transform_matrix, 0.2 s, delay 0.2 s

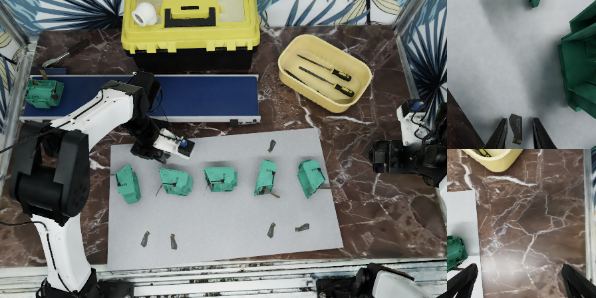R 283 -376 148, 43 -1 -90, -1 -100 1, 92. L 342 151 21, -15 -27 -95, -92 39 3, 30. Camera -4 6 871, 39 -1 -92, -2 -100 0
right matrix: 0.901 -0.007 0.435 0.283 -0.003 -1.000 -0.008 -0.376 0.435 0.006 -0.901 0.148; gripper: 0.092
left matrix: -0.357 -0.922 -0.150 0.342 -0.881 0.385 -0.275 0.151 0.311 0.034 -0.950 0.021; gripper: 0.030

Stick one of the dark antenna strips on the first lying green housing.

right matrix: 0.900 -0.007 0.435 0.283 -0.003 -1.000 -0.008 -0.376 0.435 0.006 -0.900 0.148
left matrix: -0.355 -0.926 -0.125 0.346 -0.883 0.377 -0.279 0.151 0.306 0.011 -0.952 0.016; gripper: 0.029
